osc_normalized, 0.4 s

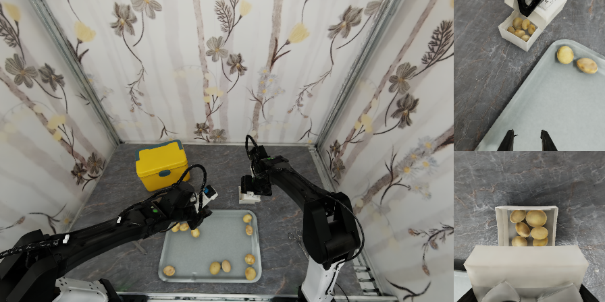R 382 -155 96, 19 17 -97, 1 -99 -17, 72. L 281 22 120, 38 -58 -72, -83 -56 0, 23. Camera -44 -50 803, 68 0 -73, 1 -100 1

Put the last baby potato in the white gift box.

[0.027, 0.008, -0.082, 0.000, 0.001, 0.000, -0.46, 0.000, 0.000, 0.000, 0.000, 0.000, 0.000, 0.52]
